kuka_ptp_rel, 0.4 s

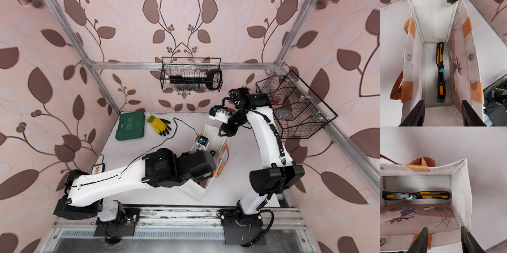R joints 7 101 117 -93 -18 -52, 334 -211 283, 18 34 -92, 87 -49 -1, 39. L joints -78 101 111 -69 -26 -40, 164 -87 295, 52 -36 -78, -52 -85 5, 46. Camera -53 -56 798, 63 1 -78, 1 -100 0

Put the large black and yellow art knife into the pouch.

END
